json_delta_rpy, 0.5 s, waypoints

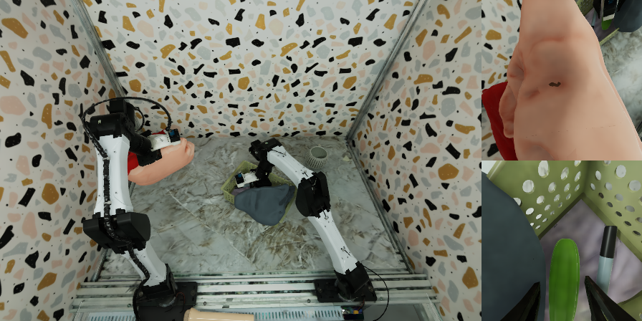R 382 -13 42, -27 28 -92, 94 28 -19, 60. L 371 324 309, 41 -25 -88, -88 -36 -31, 4. Camera -125 62 875, 64 -2 -77, -2 -100 0

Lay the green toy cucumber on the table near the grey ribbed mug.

{"right": {"position": {"x": 0.5, "y": 0.3, "z": -6.8}, "rotation": {"roll": 0.0, "pitch": 0.1, "yaw": -0.1}, "grip": 0.22}, "left": {"position": {"x": 0.0, "y": 0.0, "z": -0.2}, "rotation": {"roll": 0.0, "pitch": -0.1, "yaw": 0.0}, "grip": 0.00}}
